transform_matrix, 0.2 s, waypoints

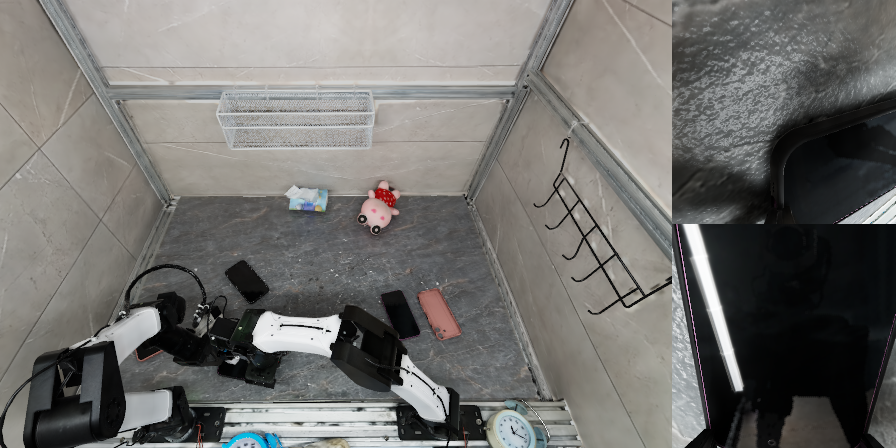R 121 106 26, -1 -1 -100, 99 -17 -1, 65. L 140 250 19, -10 -49 -86, -15 -85 50, 1. Camera -117 -57 888, 64 -1 -77, -1 -100 0
right matrix: 0.169 0.986 -0.007 0.121 0.986 -0.169 -0.009 0.106 -0.011 -0.006 -1.000 0.026; gripper: 0.065
left matrix: 0.984 -0.152 -0.097 0.140 -0.181 -0.850 -0.494 0.250 -0.008 0.503 -0.864 0.019; gripper: 0.001

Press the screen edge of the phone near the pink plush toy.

right gripper: 0.064
left matrix: 0.984 -0.153 -0.094 0.139 -0.179 -0.850 -0.495 0.253 -0.004 0.504 -0.864 0.020; gripper: 0.000
